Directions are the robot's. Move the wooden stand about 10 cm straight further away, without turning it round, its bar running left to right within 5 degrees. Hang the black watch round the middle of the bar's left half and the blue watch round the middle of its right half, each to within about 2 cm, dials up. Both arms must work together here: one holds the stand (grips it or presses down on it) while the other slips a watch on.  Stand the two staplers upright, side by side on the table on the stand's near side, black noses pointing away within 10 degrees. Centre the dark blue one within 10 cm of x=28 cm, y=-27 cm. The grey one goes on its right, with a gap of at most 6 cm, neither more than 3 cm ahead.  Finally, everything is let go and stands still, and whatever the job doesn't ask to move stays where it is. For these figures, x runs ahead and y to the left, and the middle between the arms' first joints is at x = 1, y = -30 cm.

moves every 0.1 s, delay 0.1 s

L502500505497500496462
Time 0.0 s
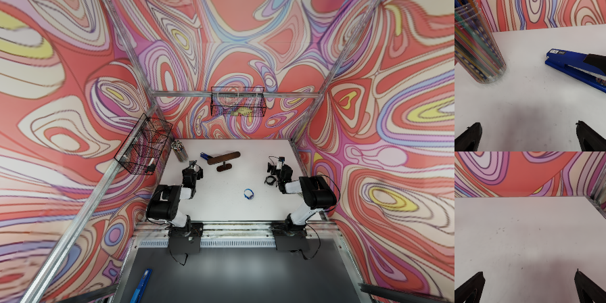C551 R587703388500535594600500499093 L435704377484540590598513512093

L504499509493500492462
L507497516489499487480
L510493521487499482500
L510495520485497480500
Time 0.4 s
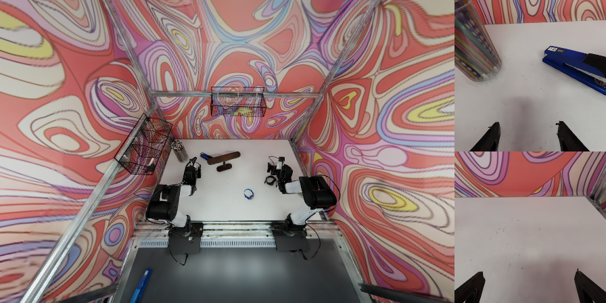C551 R587703388500535594600500499093 L436704381487547587599508511056

L510501515482497479500
L510508512479496479500
L510513510477495478500
L510515509476494478500
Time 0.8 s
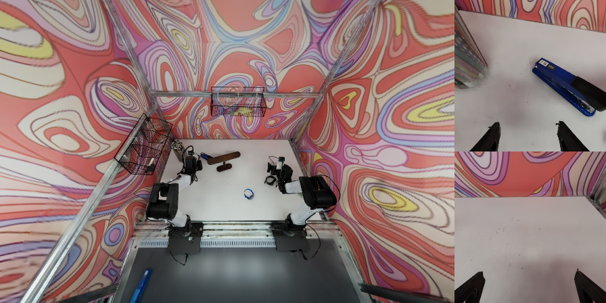C551 R587703388500535594600500499093 L439700389494559581599491514055

L510513508476493479500
L510511508477492479500
L509510508477492480500
L509510506477491480500
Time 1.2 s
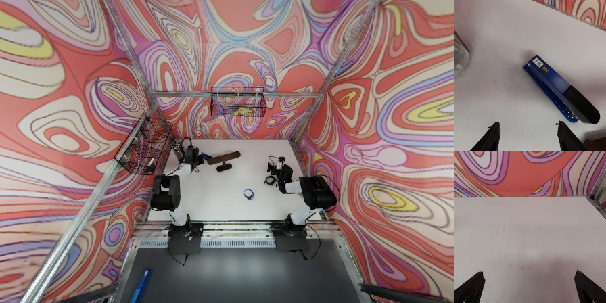C551 R587703388500535594600500499093 L442701395502573568594476523055

L509509506477490480500
L509508505476490481500
L509507505476489481500
L509507504476489482500
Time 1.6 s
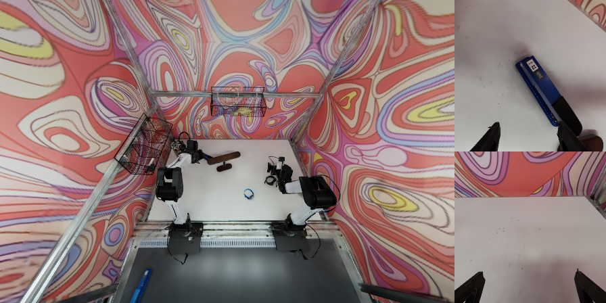C551 R587703388500535594600500499093 L445701401511583554587465536055

L509508502475488482500
L509508501474488483500
L509508499475488484500
L506508494479490487500
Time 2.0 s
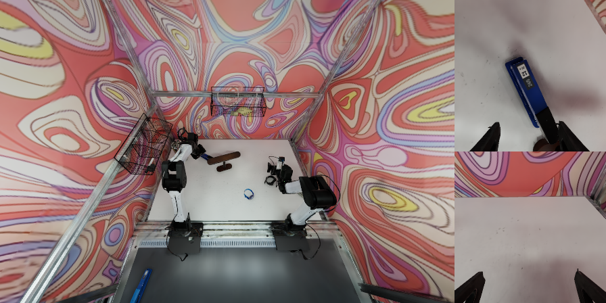C551 R587703388500535594600500499093 L448700408519589541576460551055

L505508490481491489500
L504507491482492490500
L504506496483492491500
L504506496485493492500
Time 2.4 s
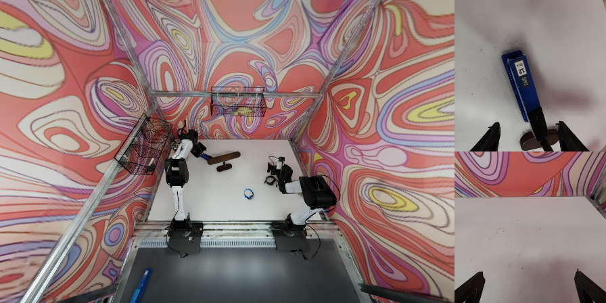C551 R587703388500535594600500499093 L450700409525592530568461562055

L504507494484493492500
L503507494483492492500
L502506494486493493500
L501507490488495495500
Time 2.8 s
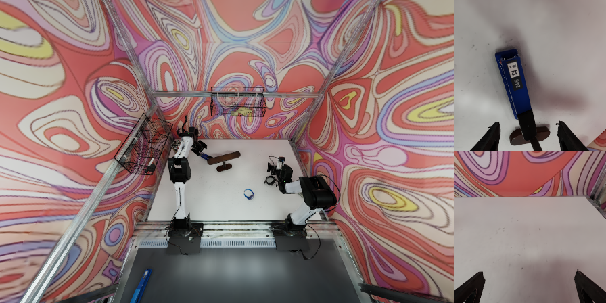C551 R587703388500535594600500499093 L451700412529593524562462569055

L500508485489497496500
L500506489492498497500
L499506493494498498500
L499506494495498498500
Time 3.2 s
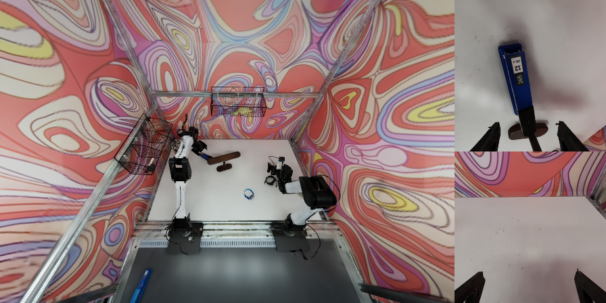C551 R587703388500535594600500499093 L451700411531593519560465572055

L499506495496499499500
L499503497
hold
hold
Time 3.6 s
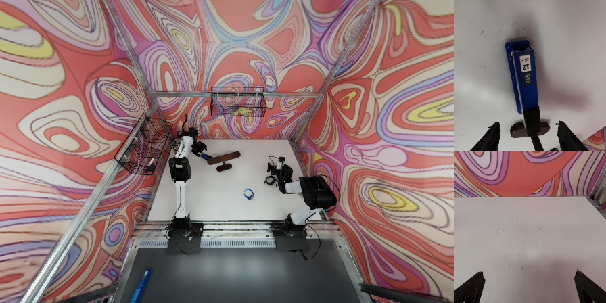C551 R587703388500535594600500499093 L451701409532593516558468574055

hold
hold
L502508501501498500500
L505517501501496500500
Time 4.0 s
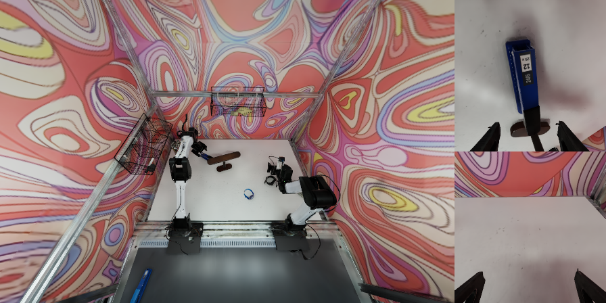C551 R587703388500535594600500499093 L451702409532593516558468575055

L507524502500496500500
L509517506503498500500
L509506512506499500500
L508504509505500501500
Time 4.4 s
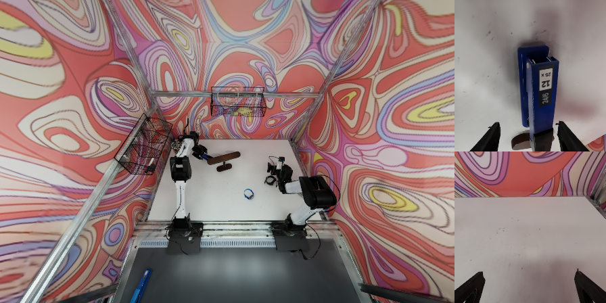C551 R587703388500535594600500499093 L451710409532594514555470578055

L509506506504500501500
L508509504
L507511502
L507508503
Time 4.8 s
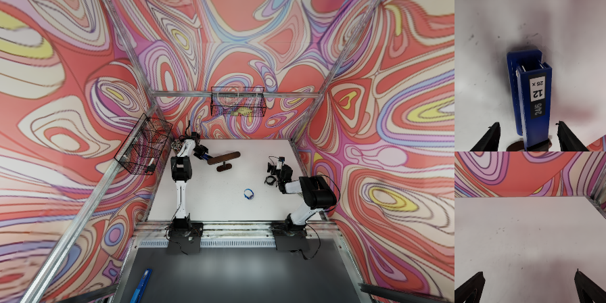C551 R587703388500535594600500499093 L453713410532593516554468578055

L506508503
L506510502
L506512501
L506512499
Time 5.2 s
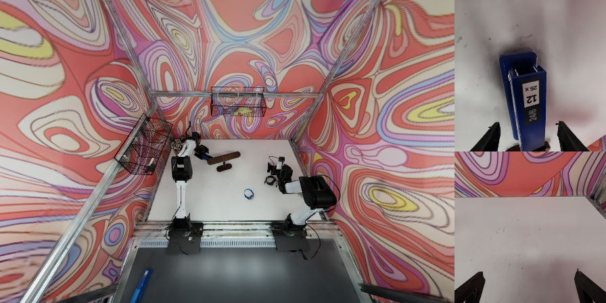C551 R587703388500535594600500499093 L454713412532593518554466577055

L505511499
L504510498
L503508498
L503508498
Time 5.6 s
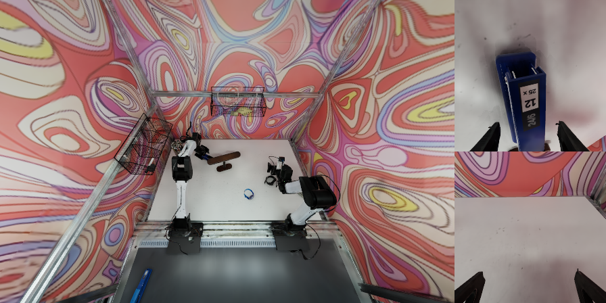C551 R587703388500535594600500499093 L454714412532593518554466577055

L503508498
L503506498
L501504499
L500502500
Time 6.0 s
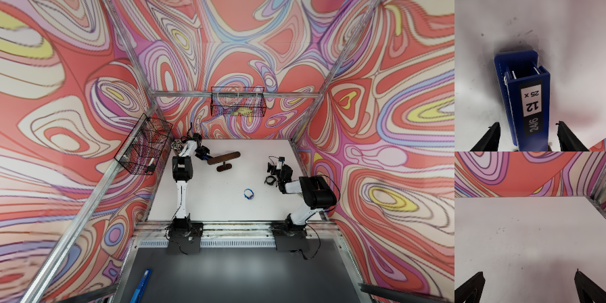C551 R587703388500535594600500499093 L455716411532593518555467577055

hold
hold
L499500500500500500460
L499500500499500500460
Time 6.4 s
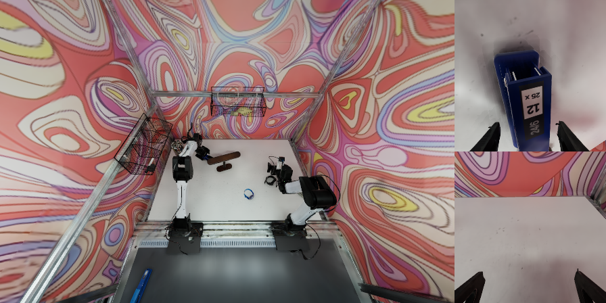C551 R587703388500535594600500499093 L455716411531593518555467577046

L499500500499500500463
L499500498499500500473
L500500498499500500473
L500500499499501500472
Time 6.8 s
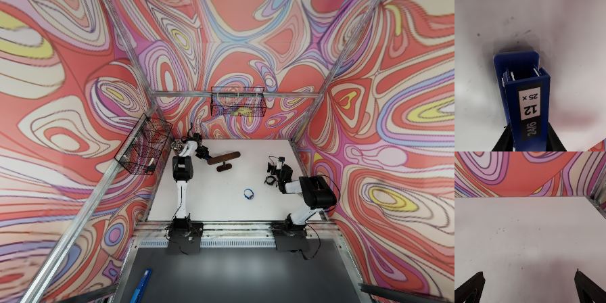C551 R587703388500535594600500499093 L456716412532593518554466577028

L496491497
L493481497
L492473496
L491465498
L492468502504500499490
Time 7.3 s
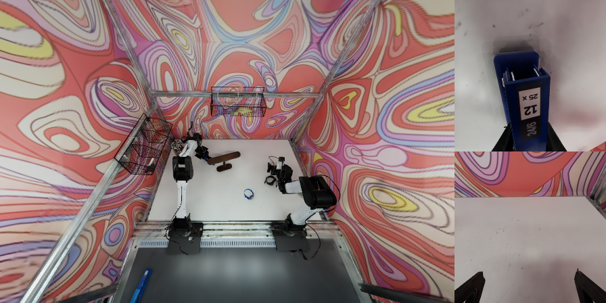C551 R587703388500535594600500499093 L455715409531594513555471578028

L494473504505500499490
L497479503505501499490
L500479505505501499490
L500479506506501499490
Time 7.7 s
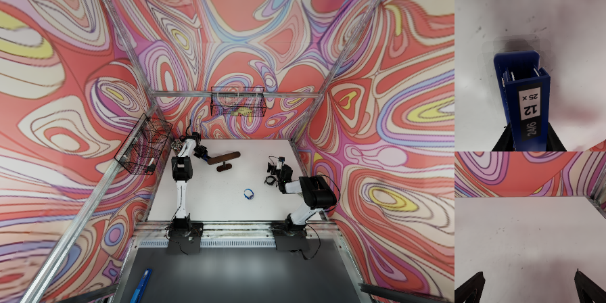C551 R587703388500535594600500499093 L453713409530595512555472579028

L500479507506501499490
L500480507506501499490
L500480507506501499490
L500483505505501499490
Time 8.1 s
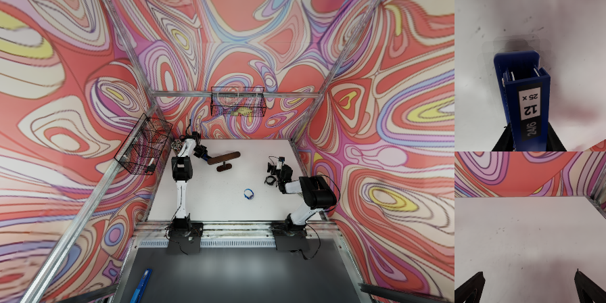C551 R587703388500535594600500499093 L453712409530594513555471578028

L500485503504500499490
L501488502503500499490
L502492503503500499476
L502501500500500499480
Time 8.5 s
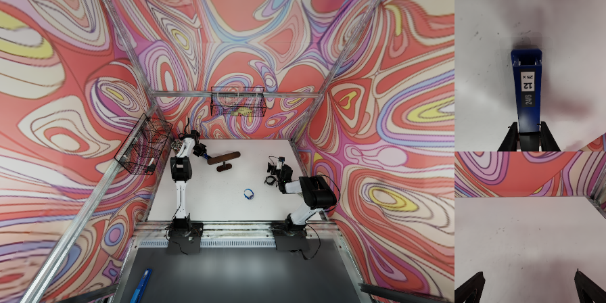C551 R587703388500535594600500499093 L453706410531593518555467577010

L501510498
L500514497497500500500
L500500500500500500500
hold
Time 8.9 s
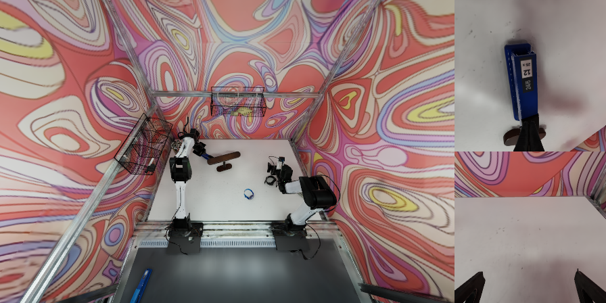C551 R587703388500535594600500499093 L453704411532593520555465576000

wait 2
L501501499498499505540
L503502499497499510540
L504503498496497517540
L506510496494496522516
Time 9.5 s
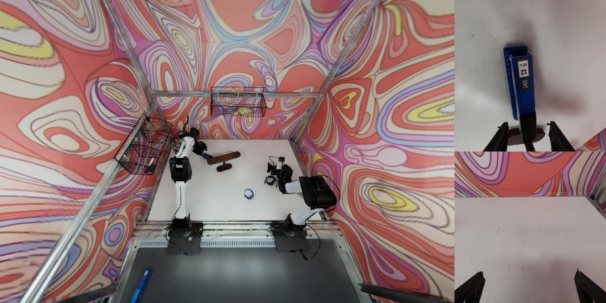C551 R587703388500535594600500499093 L453701412528593522556465575042

L506520492492495525508
L501526491491494527500
L496527491493493529500
L493523492495492530500
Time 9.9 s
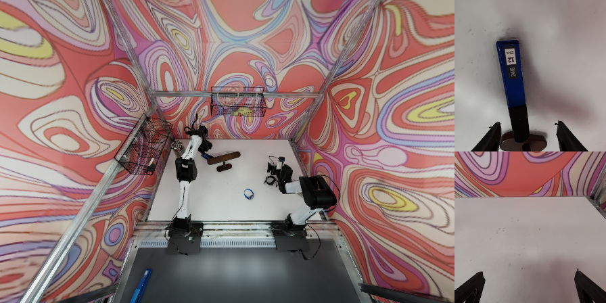C551 R587703388500535594600500499093 L459700412509597522562478575054

L492521493497492531500
L493518495500493531500
L488526498500493526500
L484531500499494520500
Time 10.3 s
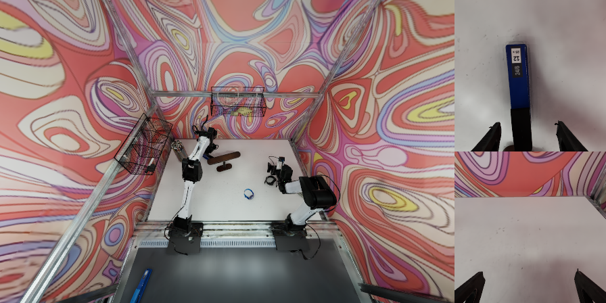C551 R587703388500535594600500499093 L461702411485596523564492577054

L482536501498494515500
L481536502498495512500
L483534502498496509500
L485530502498497507500
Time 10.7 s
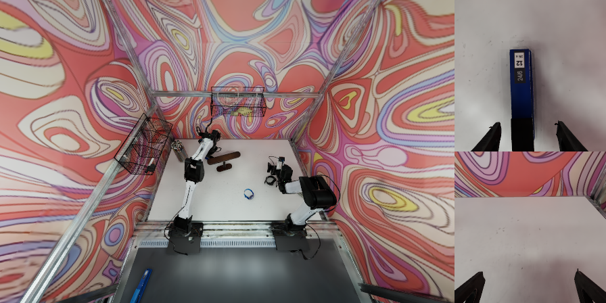C551 R587703388500535594600500499093 L460707411474594523563498578054

L486528502498497506500
L486527502498497506500
L486528500497497506500
L487529499496498505500
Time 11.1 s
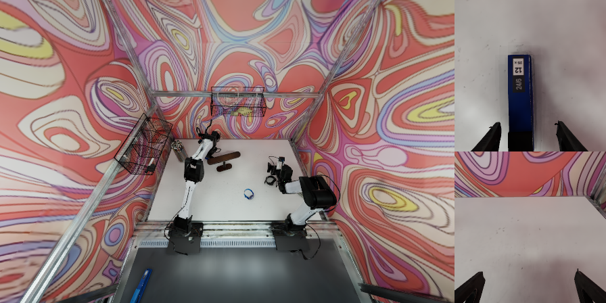C551 R587703388500535594600500499093 L459709413473593525562497578054

L487528498496498505500
L488526497496498505500
L490524496495498505500
L491522496495498505500
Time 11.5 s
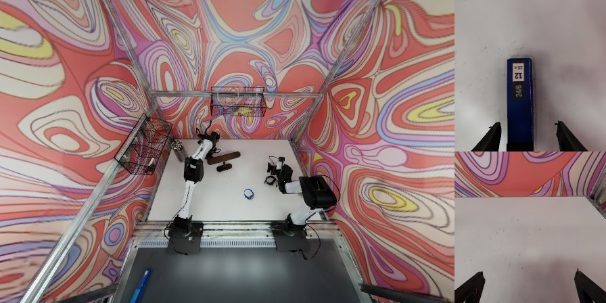C551 R587703388500535594600500499093 L458711413473593525561497579054

L491520496496499505500
L491518496496499505500
L492514497497499505500
L493511497497499504500
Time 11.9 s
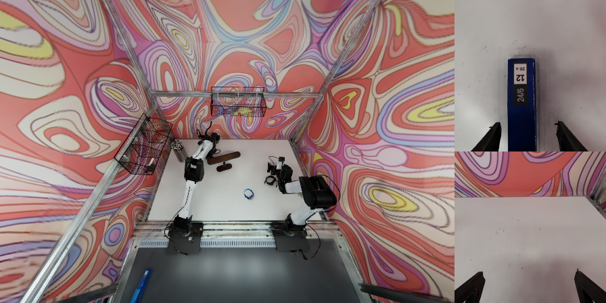C551 R587703388500535594600500499093 L457714413471593523561499579054

L496507497498499502500
L498501498
L499497500
L500497499
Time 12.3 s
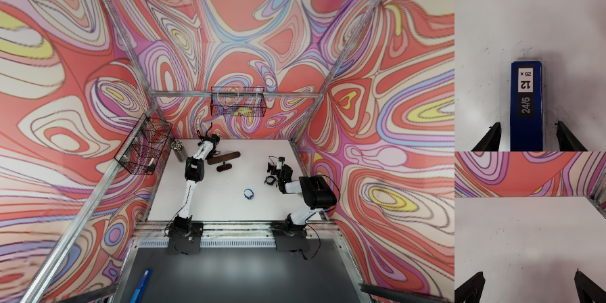C551 R587703388500535594600500499093 L455717413468593521561503579054

L501497500
L501497500
L501497500
L501497500
L501497500
L501497500
L501497500
L501497500
L501498500
L501498500
L501498500
L501497501
L501497501
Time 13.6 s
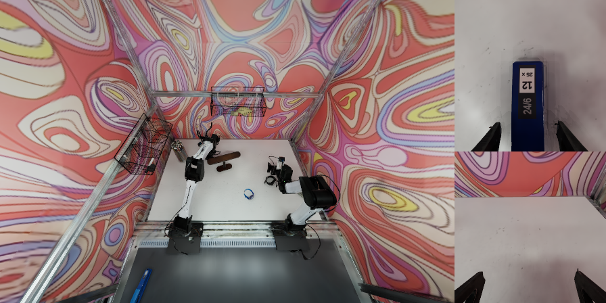C551 R587703388500535594600500499093 L455718413468593521560503580054

L501497501
L501497501501500500460
L501497501501500500460
L501497501501500500465
L501497501501500500477
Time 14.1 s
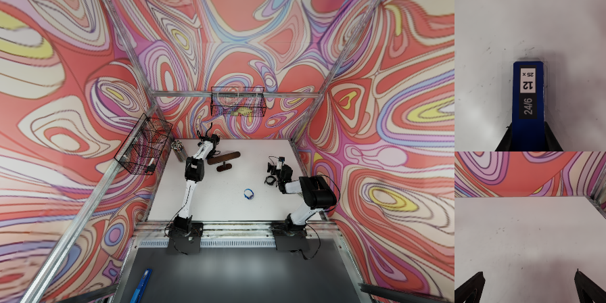C551 R587703388500535594600500499093 L455718412468593521560503580024

L501497501501500500477
L501497500500500500476
L500486500
L499474500
L488470494501496500490
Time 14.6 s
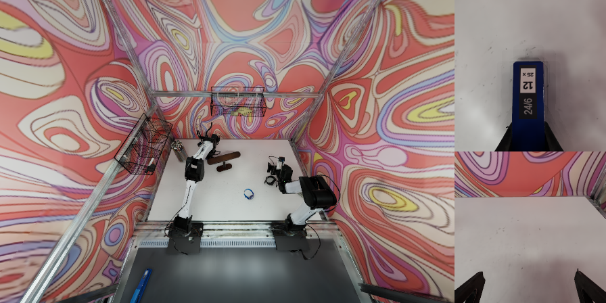C551 R587703388500535594600500499093 L455716412468593520560504580024

L477473486501493499490
L475483484500492500490
L469487480501488499490
L470491479503486499490
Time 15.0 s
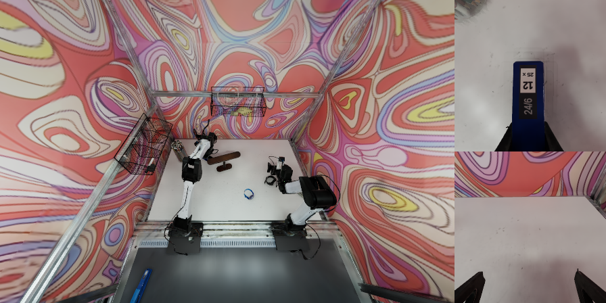C551 R587703388500535594600500499093 L450710407467593517556505583024

L469495473502484499490
L478495484503488499490
L483494484504486499490
L486496478505484500490
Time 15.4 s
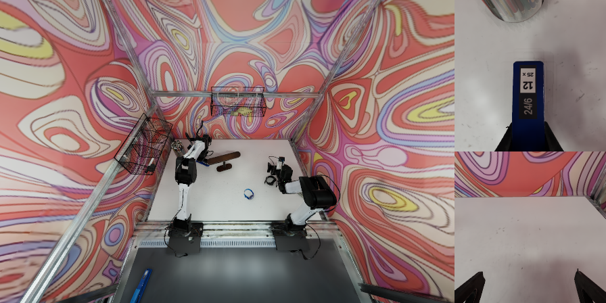C551 R587703388500535594600500499093 L441709398466593511544506590024

L486497470503483500490
L483495465503481500490
L481494466504479501490
L482496468504480501490
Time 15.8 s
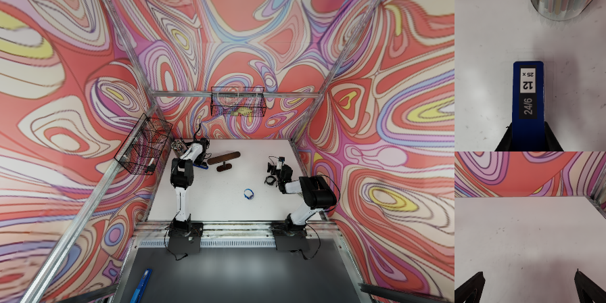C551 R587703388500535594600500499093 L438709387465594506529505596024

L482497466503479502490
L482498465503479502490
L483499466502480503490
L483502469501481503490
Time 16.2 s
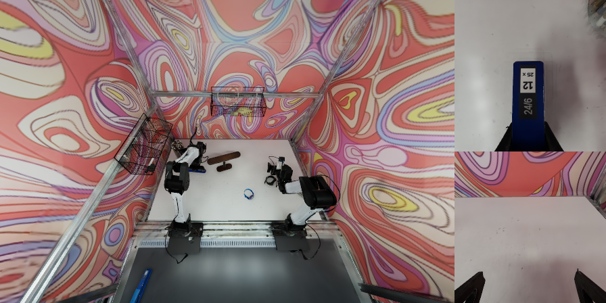C551 R587703388500535594600500499093 L434708375465594500510503599024

L485505474501483503490
L486508477500486504490
L489506484500490504490
L491507492501493503490
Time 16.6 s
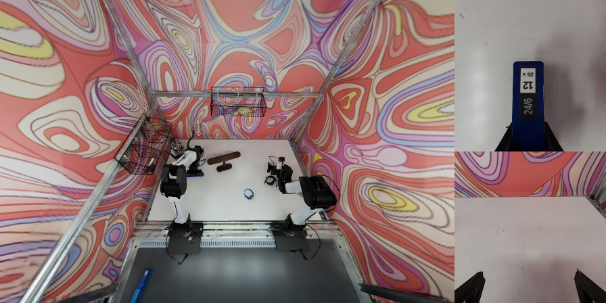C551 R587703388500535594600500499093 L431709367464593495494503600024

L493509497501496503490
L493511498500498503490
L493511499500499503490
L494511499
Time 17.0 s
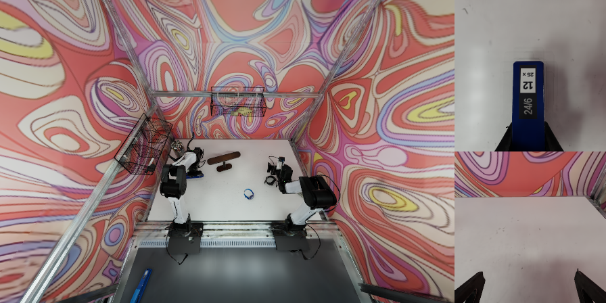C551 R587703388500535594600500499093 L430712366464593495490501600024

L494512498499499503490
L494512498498499503490
L494512498498499503490
L494510497497499503490
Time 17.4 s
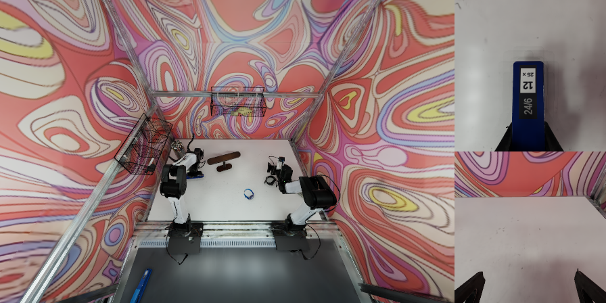C551 R587703388500535594600500499093 L430714366464593497490499599024

L494510496496499503490
L494509495496500503490
L493509495496500503490
L493509495496500503490
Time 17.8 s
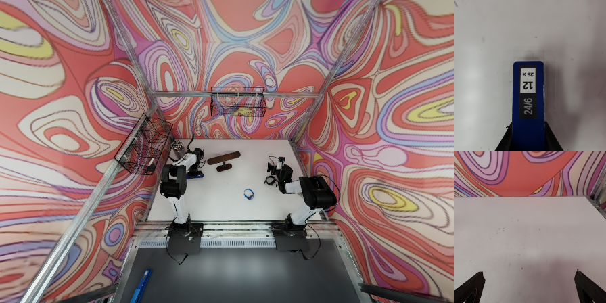C551 R587703388500535594600500499093 L430714366464593498489498599024

L494508495495500503490
L494508495496500502490
L496507496496500502490
L498504497
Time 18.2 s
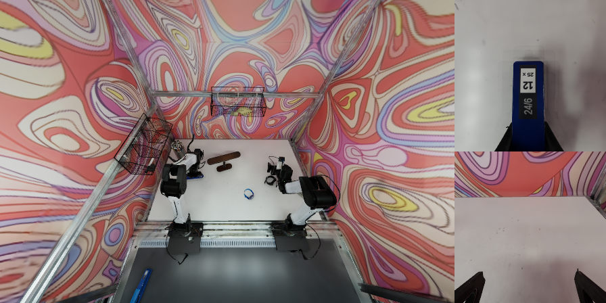C551 R587703388500535594600500499093 L429715366463593496489500599024

L499501498
hold
hold
hold
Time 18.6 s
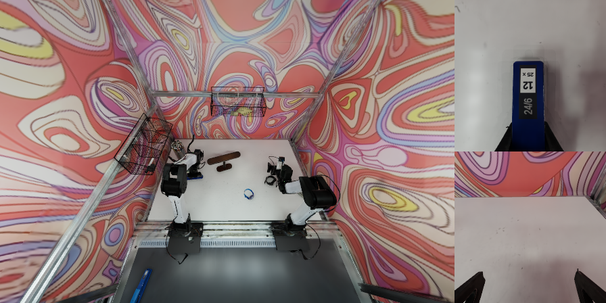C551 R587703388500535594600500499093 L428716365462592494489501599024

hold
hold
hold
hold
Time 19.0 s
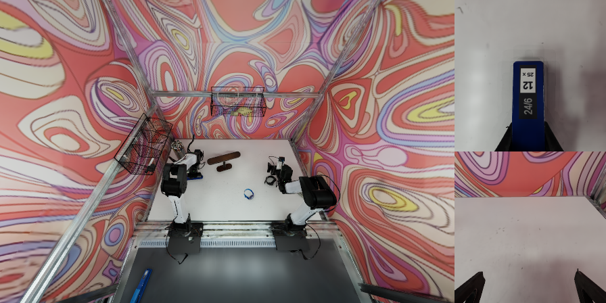C551 R587703388500535594600500499093 L428716365462592494489502599024

hold
R495500496497497497500 L501499502501500499528
R491500492494494493500 L501499502501500499528
R486500486490490488500 L505489502501500499524
R481498482488487485500 L509479502
R477501480485484484500 L517468501502504499500
